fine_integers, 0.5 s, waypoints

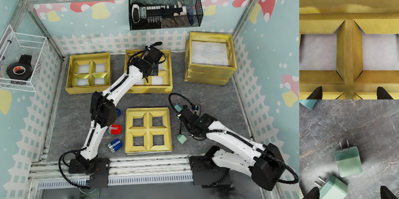R 158 -212 77, 26 -6 -96, -19 -98 0, 69. L 482 -1 166, 59 -1 -81, -3 -100 -1, 62. Camera -121 2 979, 45 -1 -89, -2 -100 0
15815,-21190,7724,30690,-2986,4164,6866,48173,-149,16631,29851,-535,9662,6161

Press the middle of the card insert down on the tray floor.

16819,-21360,4971,30651,-3148,4144,6888,48173,-149,16631,29851,-535,9662,93
